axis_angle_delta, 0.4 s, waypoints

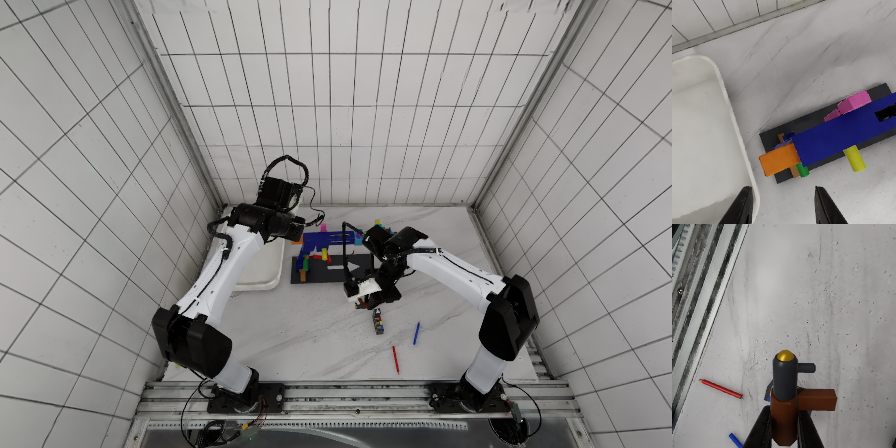R 206 -36 164, -27 35 -90, 92 37 -14, 14. L 388 182 281, 57 -17 -80, -32 -95 -3, 33. Camera -120 61 893, 65 0 -76, 0 -100 0

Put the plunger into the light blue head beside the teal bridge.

right position: 3.1 2.4 2.8; rotation: 0.36 0.35 -0.87 22.1; gripper: 0.0
left position: 0.1 0.1 -0.1; rotation: 0.36 0.92 0.15 0.3; gripper: 3.3
